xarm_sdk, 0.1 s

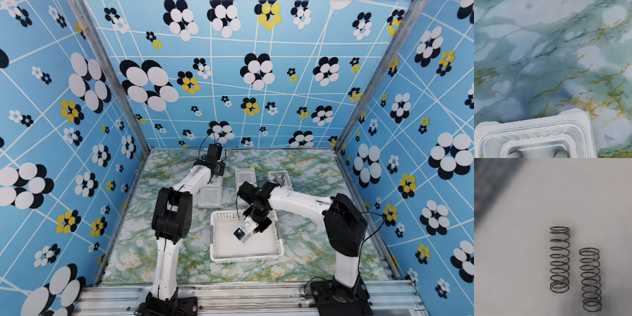R 238 -21 69, -12 16 -98, 79 61 1, 26. L 557 120 97, 64 -7 -77, -24 -96 -11, 15. Camera -74 84 878, 66 -7 -75, -10 -99 1
right.set_servo_cartesian([238.1, -21.4, 68.7, 179.7, -11.7, 127.6])
right.set_gripper_position(241)
left.set_servo_cartesian([557.1, 120.1, 97.2, -171.9, -39.2, -19.3])
left.set_gripper_position(139)

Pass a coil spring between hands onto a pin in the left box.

right.set_servo_cartesian([238.3, -21.6, 68.7, 179.7, -11.5, 127.6])
right.set_gripper_position(244)
left.set_servo_cartesian([559.4, 123.8, 89.1, -180.9, -39.2, -5.5])
left.set_gripper_position(0)
